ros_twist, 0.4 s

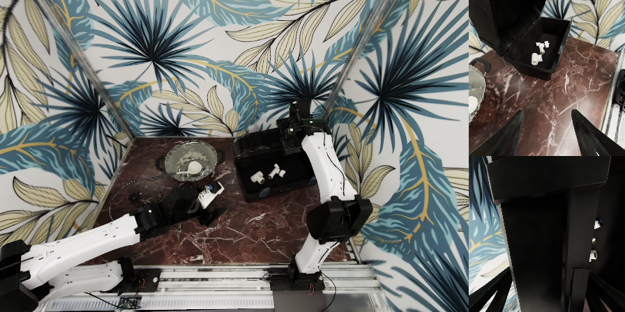R 475 -285 280, 63 -1 -78, -76 -22 -61, 93. L 222 -11 193, 47 -66 -59, -82 -58 0, 71. Camera -39 -63 796, 62 -2 -78, -1 -100 1

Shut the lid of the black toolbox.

right_twist: {linear: {x: -0.130, y: -0.040, z: -0.051}, angular: {x: 0.03, y: -0.08, z: 0.00}}
right_gripper: {position: 0.093}
left_twist: {linear: {x: 0.000, y: 0.000, z: 0.000}, angular: {x: 0.00, y: 0.00, z: 0.00}}
left_gripper: {position: 0.071}
